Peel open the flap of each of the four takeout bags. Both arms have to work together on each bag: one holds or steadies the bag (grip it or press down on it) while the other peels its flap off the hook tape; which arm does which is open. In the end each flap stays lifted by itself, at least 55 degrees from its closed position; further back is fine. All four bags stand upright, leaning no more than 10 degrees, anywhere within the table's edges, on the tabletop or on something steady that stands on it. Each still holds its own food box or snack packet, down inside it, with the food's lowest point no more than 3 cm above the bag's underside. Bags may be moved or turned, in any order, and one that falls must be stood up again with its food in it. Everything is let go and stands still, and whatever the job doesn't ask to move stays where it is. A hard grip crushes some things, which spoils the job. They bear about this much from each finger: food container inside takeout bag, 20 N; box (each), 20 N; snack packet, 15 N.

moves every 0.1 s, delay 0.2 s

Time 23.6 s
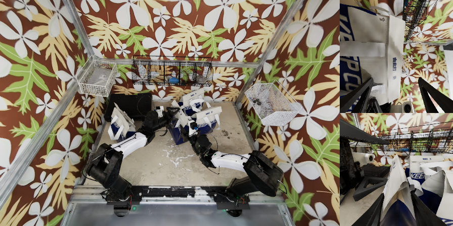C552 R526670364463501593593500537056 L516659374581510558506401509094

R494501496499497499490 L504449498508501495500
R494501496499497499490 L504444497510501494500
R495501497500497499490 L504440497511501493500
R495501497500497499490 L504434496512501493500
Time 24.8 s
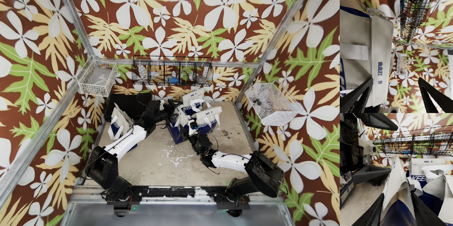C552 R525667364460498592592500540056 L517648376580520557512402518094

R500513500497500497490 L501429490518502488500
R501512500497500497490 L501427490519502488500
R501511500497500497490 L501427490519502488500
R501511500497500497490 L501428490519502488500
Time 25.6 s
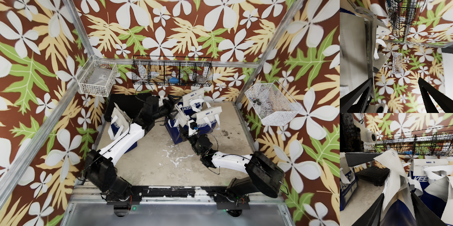C552 R521670362455502589589498545056 L517620373582500558500400499095

R512497508500507502490 L505550521484499510500
R512498508500507502490 L510581530477499513500
R511497507500506502490 L510584531477498514500
R510497506500506501490 L510581531478498513500
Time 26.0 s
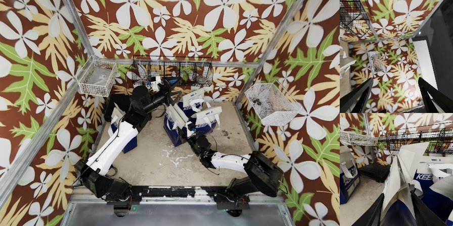C552 R521670362455502589589498546056 L514598366582483555490402483095

R507497505501504501490 L510580531478498513500
R507497504501504501490 L509575528480498512500
R507497504501504501490 L504558520484498510500
R506497504501504501490 L499532509491498506500
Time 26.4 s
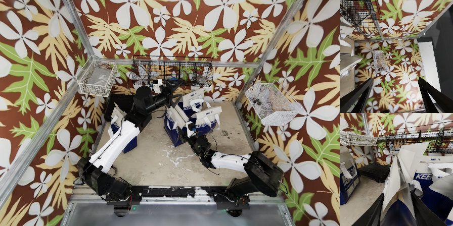C552 R522670362455502589589498545056 L516607370583491556495400492095

R506497504501504501490 L497509502497499502500
R505497503501503500490 L498498499
R504498502 L498496499
R503498502 L498496499
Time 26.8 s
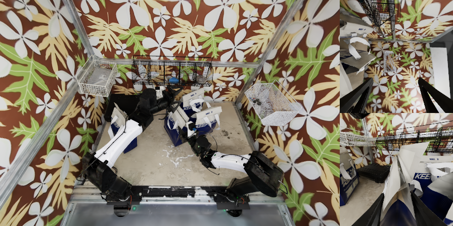C552 R522670362456502590590500544056 L517620373582504557502400504095

R503498502 L499496499
R502499502 L499496498
R502499501 L499496498
L499496498
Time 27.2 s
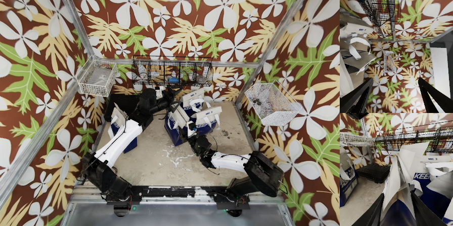C552 R523670363458502591591500542056 L517620374582504557502400504095

L499496498
L500497498
L500498499
hold
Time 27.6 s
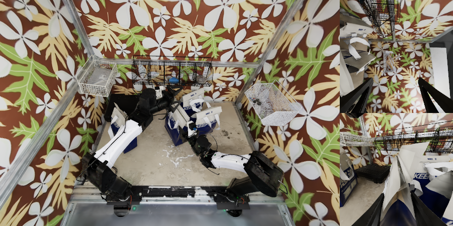C552 R523670363458502591591499542056 L516619373582504557502400503095

hold
hold
hold
R499494499
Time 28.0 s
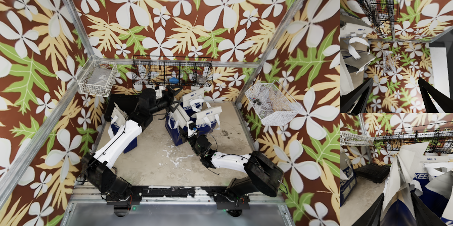C552 R523670363458502591591499542056 L516619373582504557502400503095

R499489499
R498483499
R497478499
R493475497
R488471494502499504490
R487471479503493505490
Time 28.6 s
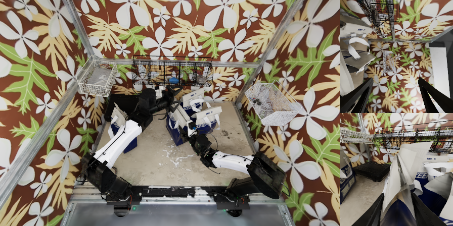C552 R524670363459506591591496541056 L516619373582503557502400503095

R487471464503486507490
R491473449504478508490
R492474441504472510490
R491474438504467511490
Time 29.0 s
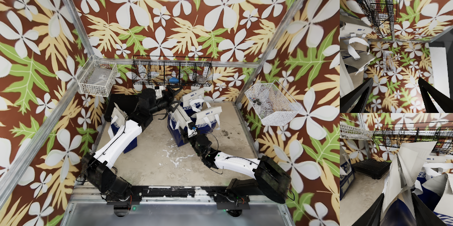C552 R525669359459510591591492542056 L516619373582503557502400503095

R490473437503464512490
R492472438503463512490
R494472438503463512490
R496472441502464512490
